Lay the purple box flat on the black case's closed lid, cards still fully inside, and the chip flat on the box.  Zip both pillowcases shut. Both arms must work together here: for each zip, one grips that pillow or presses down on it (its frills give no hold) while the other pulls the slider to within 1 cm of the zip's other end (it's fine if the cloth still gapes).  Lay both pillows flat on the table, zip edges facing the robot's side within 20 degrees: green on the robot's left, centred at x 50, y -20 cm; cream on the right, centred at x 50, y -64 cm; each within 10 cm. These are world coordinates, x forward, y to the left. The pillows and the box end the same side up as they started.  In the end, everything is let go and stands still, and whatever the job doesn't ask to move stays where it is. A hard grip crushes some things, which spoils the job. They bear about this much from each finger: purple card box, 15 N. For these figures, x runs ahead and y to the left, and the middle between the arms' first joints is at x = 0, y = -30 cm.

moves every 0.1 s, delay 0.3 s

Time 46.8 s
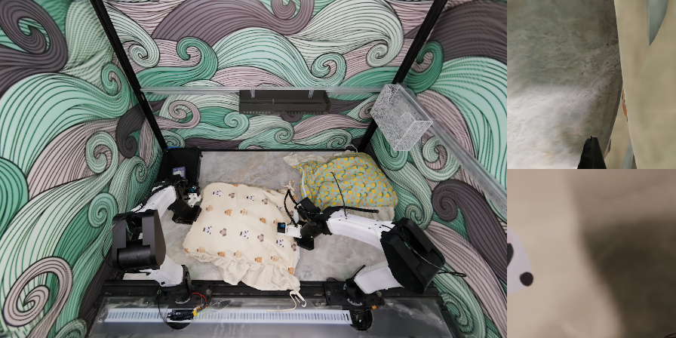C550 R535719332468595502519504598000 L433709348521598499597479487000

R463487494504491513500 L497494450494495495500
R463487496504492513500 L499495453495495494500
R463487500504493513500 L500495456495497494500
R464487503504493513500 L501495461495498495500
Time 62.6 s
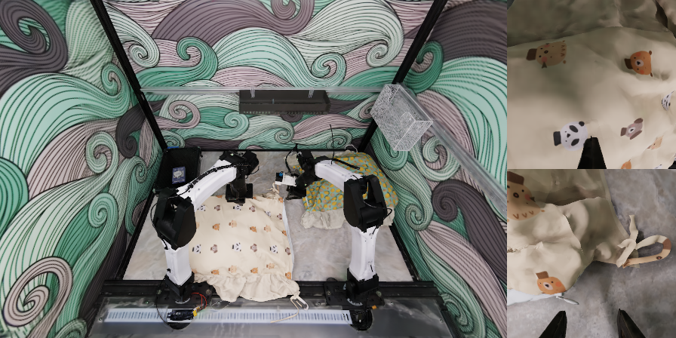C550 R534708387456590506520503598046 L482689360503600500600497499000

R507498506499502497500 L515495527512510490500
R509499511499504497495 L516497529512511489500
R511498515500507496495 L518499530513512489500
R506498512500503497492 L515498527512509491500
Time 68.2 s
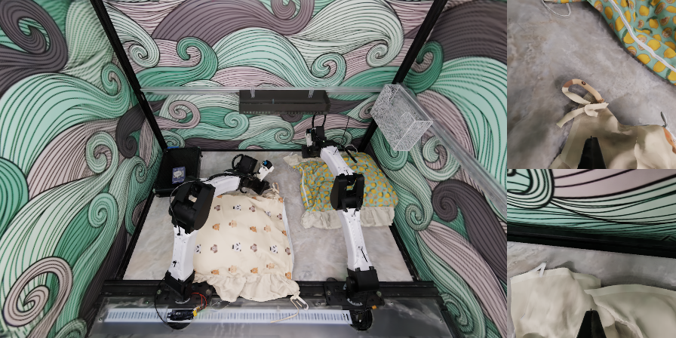C550 R568707451494577563600501508000 L512707394563572529562476425000

R500502500
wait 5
R500516501
R501531501
R501538501
R497525489502499500500
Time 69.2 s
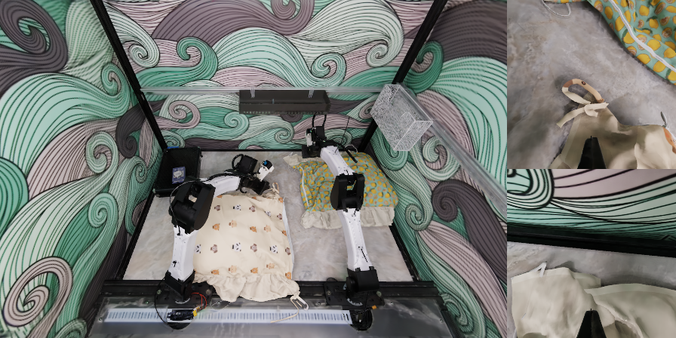C550 R568707451494577563600502508000 L512707394563572529562476425000

R494508479504498500500
R494505475
R493505472501498500500
R493506470501498500500
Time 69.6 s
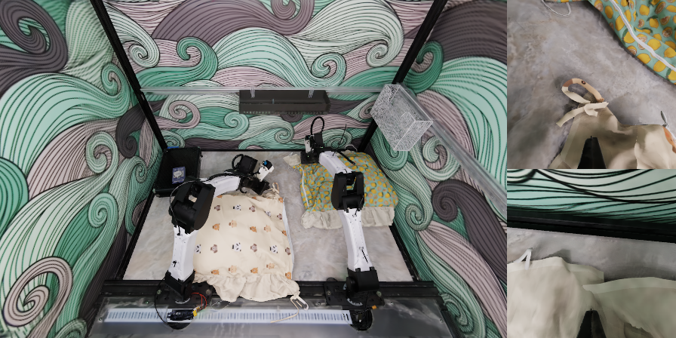C550 R567717448494578563600502508000 L512707393563573529562476425000

R495507472
R493506469499498500500
R493507468500497500500
R495507471
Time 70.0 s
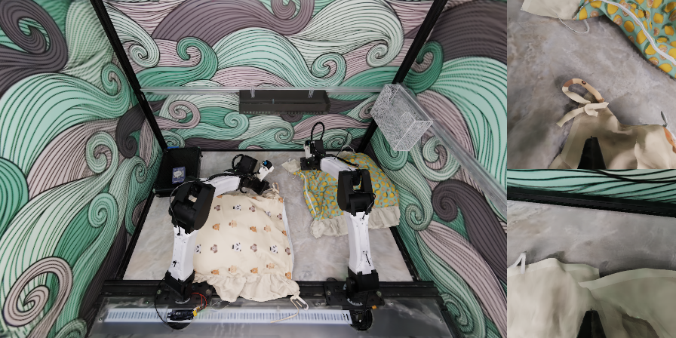C550 R565716438492577563599502510000 L512707394562573529562476425000

R494508467498497499500
R493508466499497499500
R494508469498497499500
R493507466498497499500
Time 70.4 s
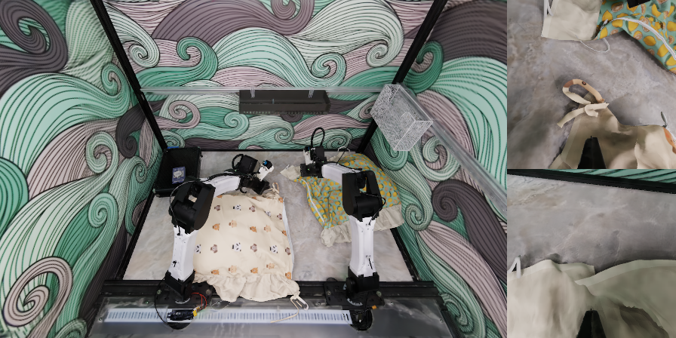C550 R563716428491576564599502512000 L512707394562573529562476425000

R493507466499497500500
R495507470499497500500
R494506468499497499500
R493506466499496500500
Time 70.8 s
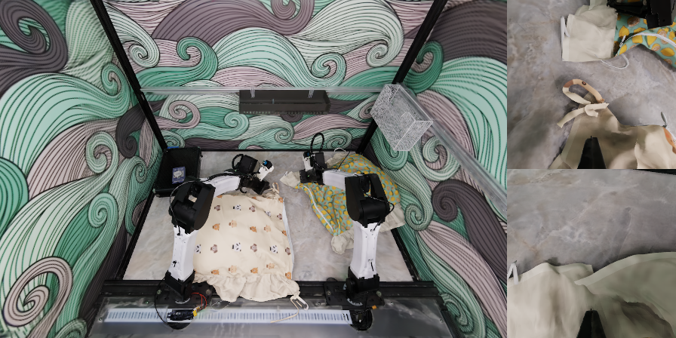C550 R560716418489576564599502515000 L512707394562573529562476425000

R494506470499497499500
R494505468499496499500
R493504467499496500500
R495505471499497500500
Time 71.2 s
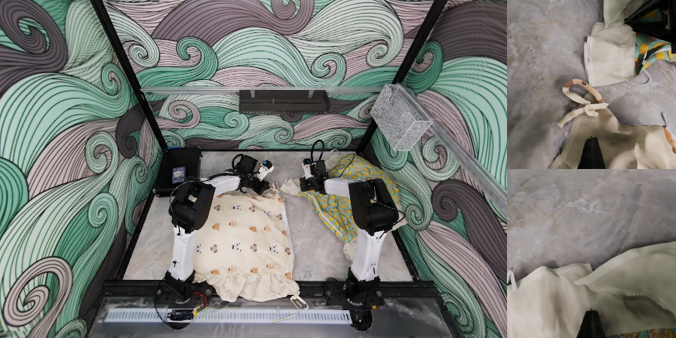C550 R558716406487576563598502519000 L512707394562572529562476425000

R494504468499496499500
R494505468499496499500
R495505472499496499500
R498505483
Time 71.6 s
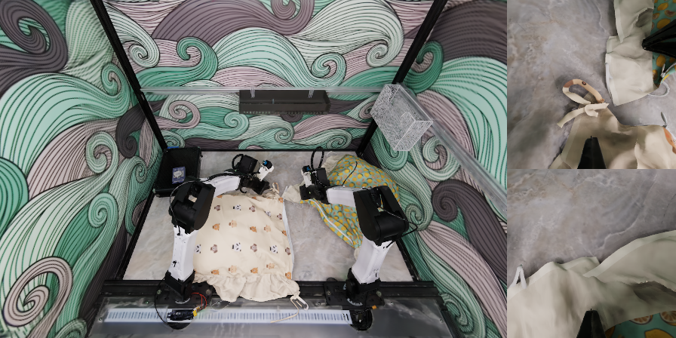C550 R556716396484577562597502523000 L512707394562572529562476425000

R500504496
R497501503
R494497507500498500500
R493477509
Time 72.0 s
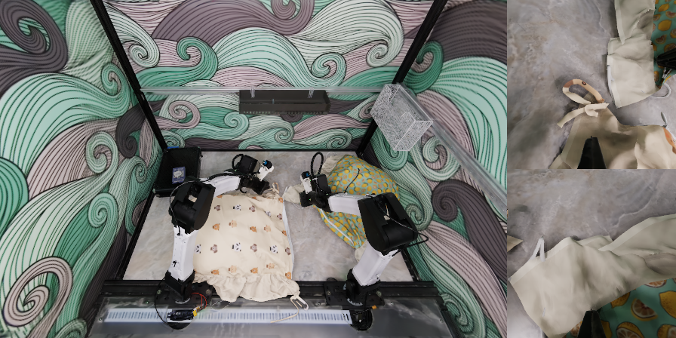C550 R554716388482577562597502526000 L512707394562572529562476425000

R493458510
R495462508
R497477503
R501501497495499498500
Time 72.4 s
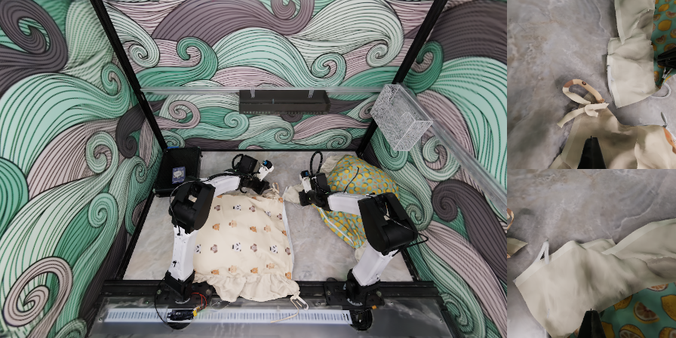C550 R553713389481577562596502527000 L512707394562572529562476425000

R502513494493500497500
R501511497495500498500
R500507500497500499500
R500505503
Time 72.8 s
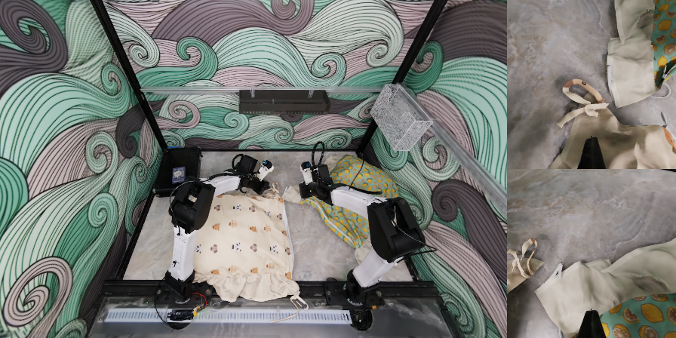C550 R551703391480575564596502527000 L512707394562572529562476425000

R500503503
R500501502
hold
hold
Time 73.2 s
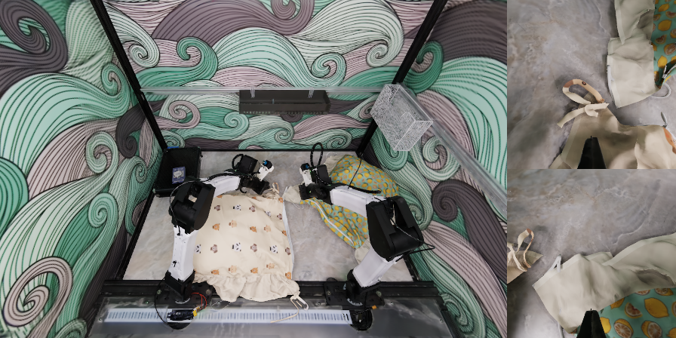C550 R552705390481577561596502527000 L512707394562572529562476425000

hold
R504493499499502501500 L510500502
R508488496498505502500 L521500503
R521485489495509504500 L526501505500499499500
R531483482494513506500 L529511502
R537482480494514507500 L522521499496499501500
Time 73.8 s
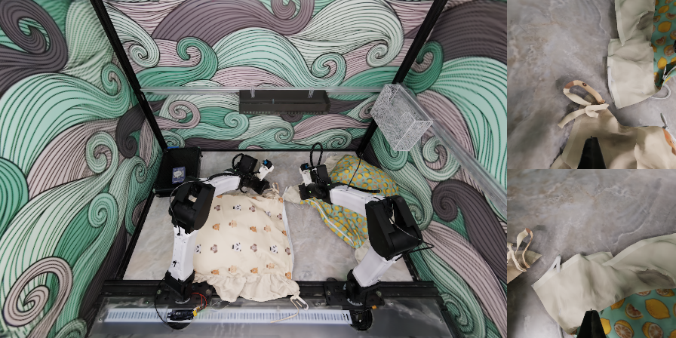C550 R552705390481578560596502527000 L513705395563572530562477425000

R538486475493515507500 L520523501496498502500
R538495470491514507500 L520519503497497501500
R535501468489513506500 L520516504498498501500
R537501467489514507500 L522516503
